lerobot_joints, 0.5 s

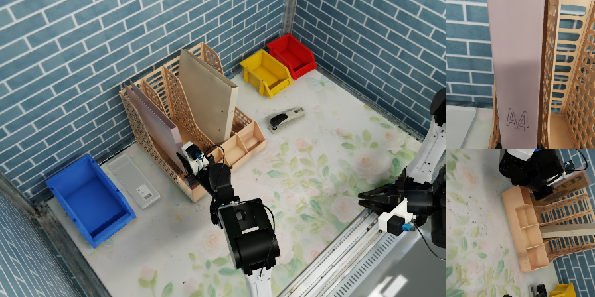R joints 119 68 63 -72 70 16, 43 -55 280, 78 52 -35, 53 -24 82, 13. L joints -24 114 50 62 -25 -6, 499 156 172, 100 1 -3, 2 -100 9, 17. Camera -40 461 1124, 42 -36 -84, -66 -75 -1
{"right_j1.pos": 118.5, "right_j2.pos": 68.1, "right_j3.pos": 62.8, "right_j4.pos": -72.5, "right_j5.pos": 69.7, "right_j6.pos": 16.0, "right_grip.pos": 15, "left_j1.pos": -24.3, "left_j2.pos": 114.1, "left_j3.pos": 50.4, "left_j4.pos": 62.3, "left_j5.pos": -25.1, "left_j6.pos": -5.6, "left_grip.pos": 20}

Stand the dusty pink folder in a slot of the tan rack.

{"right_j1.pos": 118.5, "right_j2.pos": 68.1, "right_j3.pos": 62.8, "right_j4.pos": -72.5, "right_j5.pos": 69.7, "right_j6.pos": 16.0, "right_grip.pos": 14, "left_j1.pos": -24.2, "left_j2.pos": 115.8, "left_j3.pos": 48.6, "left_j4.pos": 65.7, "left_j5.pos": -26.0, "left_j6.pos": -6.0, "left_grip.pos": 0}
